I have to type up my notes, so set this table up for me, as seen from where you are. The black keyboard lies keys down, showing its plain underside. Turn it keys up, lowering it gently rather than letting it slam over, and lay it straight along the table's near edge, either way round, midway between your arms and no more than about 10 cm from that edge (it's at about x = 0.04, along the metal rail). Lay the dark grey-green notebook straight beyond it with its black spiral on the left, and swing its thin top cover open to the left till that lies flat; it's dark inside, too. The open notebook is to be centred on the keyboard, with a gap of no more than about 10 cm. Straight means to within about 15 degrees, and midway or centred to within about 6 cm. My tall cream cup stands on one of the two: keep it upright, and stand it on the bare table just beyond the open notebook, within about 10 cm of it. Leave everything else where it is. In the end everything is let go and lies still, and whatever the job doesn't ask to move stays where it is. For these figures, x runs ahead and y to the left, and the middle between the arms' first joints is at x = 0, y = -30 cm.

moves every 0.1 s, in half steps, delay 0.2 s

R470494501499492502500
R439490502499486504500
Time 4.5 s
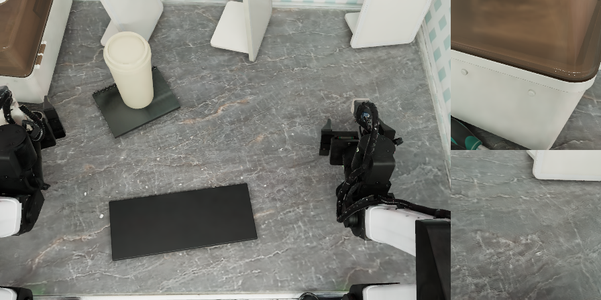C568 R580692346515540590597479493094 L412686347469530590595501532094

R415484503500480506500
R431480505502484505500
R436476509502488507500
R431472511502488507500
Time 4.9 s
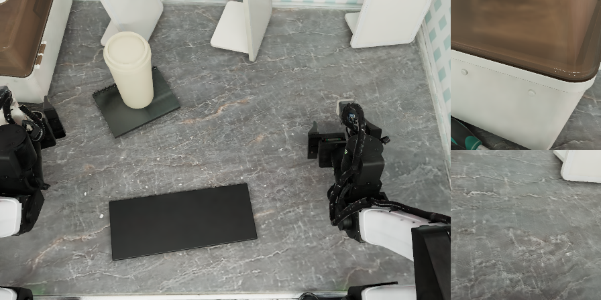C568 R571693346506542591598480502094 L412686347469530590595501532094

R416470512503484510500
R435472511503488508500
R439476508502490507500
R432476508500488506500
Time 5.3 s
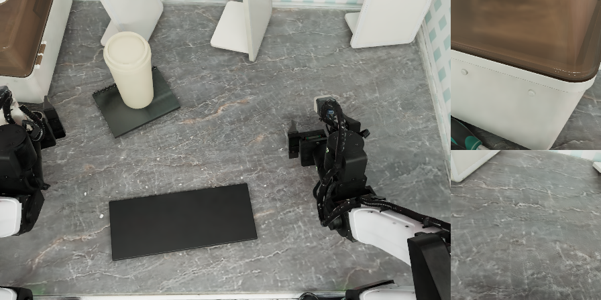C568 R559690347496542591598482513094 L412686347469530590595501532094

R415470509501484509500
R434474510502488507500
R436478509499488508500
R431486507495486507500
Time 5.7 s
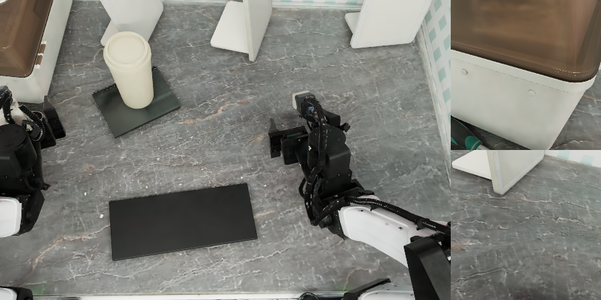C568 R547687347486542590596485523094 L412686347469530590595501532094

R413486507495482507500
R429490506495486507500
R429490506495486507500
R424490507495484507500
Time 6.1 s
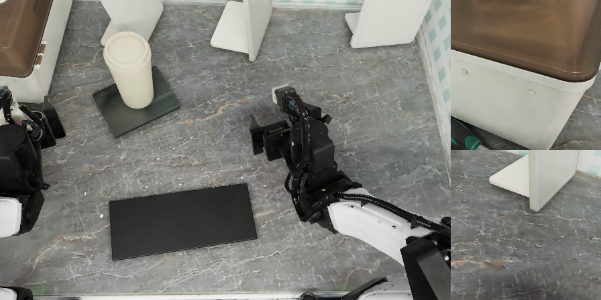C568 R535684348477542588594487531094 L412686347469530590595501532094

R407486506495480507500
R425488505495484507500
R425488505493482506500
R423488504493482506500
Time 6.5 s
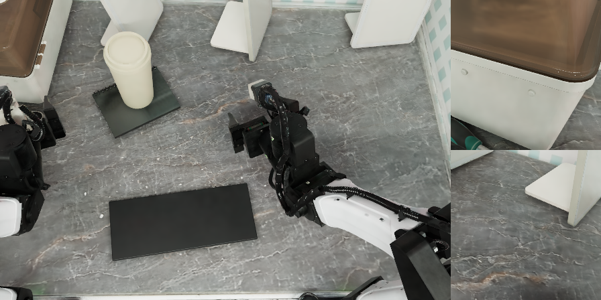C568 R524683349468542585591489540094 L412686347469530590595501532094

R408488505493478506500
R422490501493482506500
R422492501493482506500
R419492503491482505500
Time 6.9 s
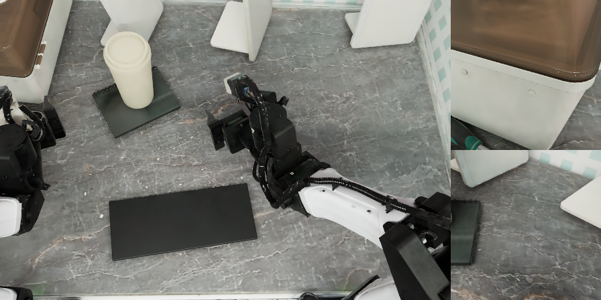C568 R512680350459543580587492549093 L412686347469530590595501532094

R409488503493478506500
R421490499493482506500
R432492497493484506500
R442496499492486503500
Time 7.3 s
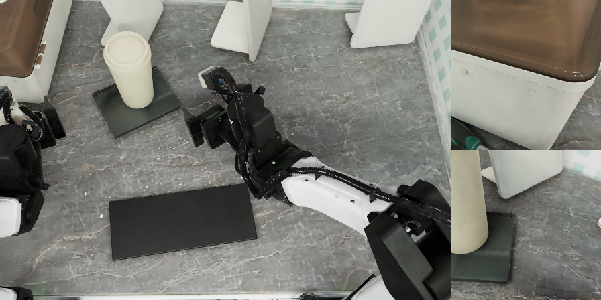C568 R500678351451543575582495557093 L412686347469530590595501532094

R444498501492486503500
R451496500494488504500
R458498498495490502500
R463500496495492502500
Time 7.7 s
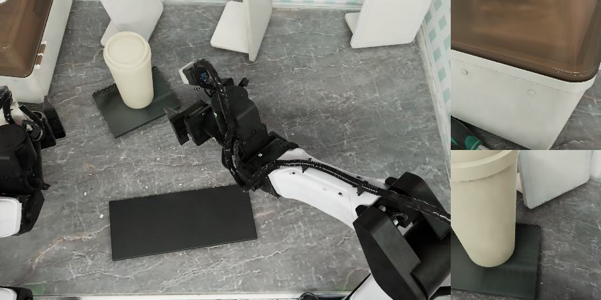C568 R492677351445544571578497563093 L412686347469530590595501532094

R466498499495492502500
R468498500497492503500
R470498501497494503500
R470498499497494503500
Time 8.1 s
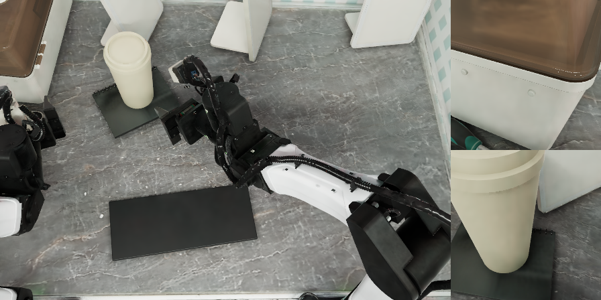C568 R488677351442545568576498565093 L412686347469530590595501532094

R473498498497494503500
R478498500
R483500500
R485500500
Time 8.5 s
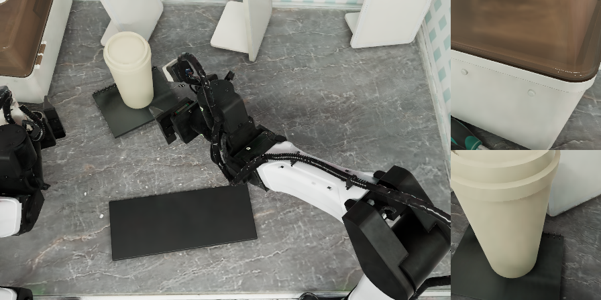C568 R485676351440545566574499567093 L412686347469530590595501532094

R487500501
R487500501
R487500501
R489500500
R494500498
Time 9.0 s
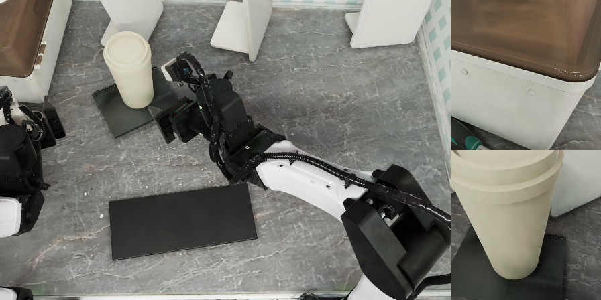C568 R484677351440545566574500568093 L412686347469530590595501532094

hold
hold
hold
R475502514
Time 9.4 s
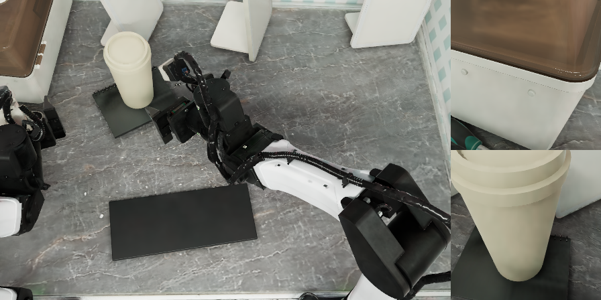C568 R483677351439545565573501568093 L412686347469530590595501532094

R450506528500496500500
R440510539
R448516540
R459518538
R464516537
